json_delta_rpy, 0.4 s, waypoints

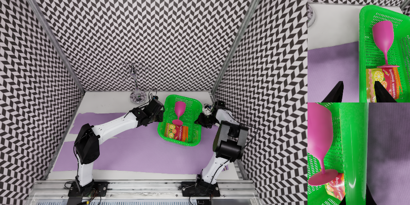R 377 -345 76, 31 44 -84, -23 -82 -52, 12. L 380 -80 168, 61 -34 -72, -25 -94 23, 47. Camera -114 -52 881, 64 0 -77, 0 -100 0

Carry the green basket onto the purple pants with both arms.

{"right": {"position": {"x": 1.7, "y": -1.6, "z": -8.4}, "rotation": {"roll": -0.5, "pitch": -1.0, "yaw": -0.5}, "grip": 0.00}, "left": {"position": {"x": 36.6, "y": -37.7, "z": -56.1}, "rotation": {"roll": 1.4, "pitch": 2.9, "yaw": -1.6}, "grip": 0.50}}
